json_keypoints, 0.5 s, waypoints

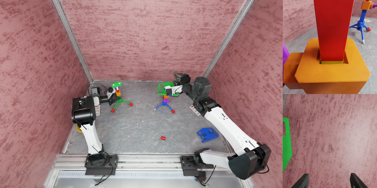R 396 -144 392, 90 43 -13, 5 19 98, 62. L 453 242 115, 40 -89 -23, -92 -40 -2, 20. Camera -120 75 863, 63 -2 -78, 0 -100 3
{"right": {"points": [288.1, -195.2, 407.1, 393.7, -151.8, 352.0, 397.4, -136.0, 431.9]}, "left": {"points": [405.9, 349.1, 142.6, 435.0, 234.3, 114.8, 471.7, 250.4, 115.5]}}

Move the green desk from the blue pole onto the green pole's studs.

{"right": {"points": [248.9, -189.1, 416.3, 355.5, -155.4, 365.3, 364.3, -146.6, 417.6]}, "left": {"points": [395.6, 370.2, 147.4, 412.6, 250.0, 119.6, 473.8, 277.1, 120.1]}}
